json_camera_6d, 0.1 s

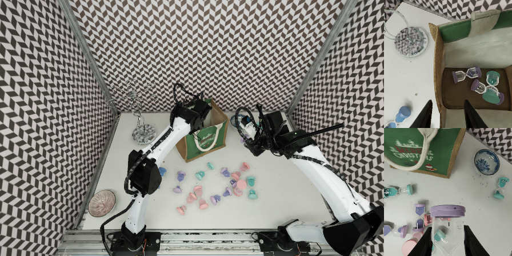R 243 62 761, -21 9 97, 81 -54 23, 35. L -45 -1 877, -28 7 96, 90 -33 29, 41. Camera 883, -1 -63 -77
{"right": {"position": [0.243, 0.062, 0.761], "rotation": [-0.551, -0.834, -0.039, 0.807, -0.544, 0.230], "gripper": 0.035}, "left": {"position": [-0.045, -0.001, 0.877], "rotation": [-0.331, -0.943, -0.034, 0.900, -0.326, 0.289], "gripper": 0.041}}

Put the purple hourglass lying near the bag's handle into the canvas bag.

{"right": {"position": [0.243, 0.062, 0.761], "rotation": [-0.551, -0.834, -0.040, 0.807, -0.544, 0.230], "gripper": 0.018}, "left": {"position": [-0.050, -0.009, 0.865], "rotation": [-0.343, -0.938, -0.052, 0.900, -0.344, 0.269], "gripper": 0.035}}
